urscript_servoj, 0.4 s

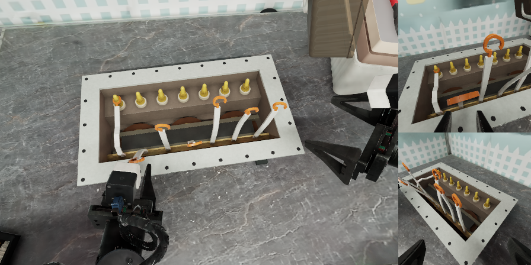R joints -4 50 30 -10 -48 -22, 268 -196 208, 62 70 -35, 75 -67 -1, 93. L joints -69 70 15 34 -58 -11, 233 110 147, 97 -13 -21, -16 -98 -12, 28. Camera 102 23 565, 42 -5 -91, -9 -100 1
servoj([-0.0657, 0.8655, 0.5264, -0.1829, -0.8342, -0.3876]) # right
rq_move(0) # right
servoj([-1.2024, 1.2171, 0.2589, 0.5983, -1.0088, -0.1958]) # left
rq_move(179) # left

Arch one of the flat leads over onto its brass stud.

servoj([-1.2130, 1.2339, 0.2530, 0.6203, -1.0485, -0.2015]) # left
rq_move(178) # left
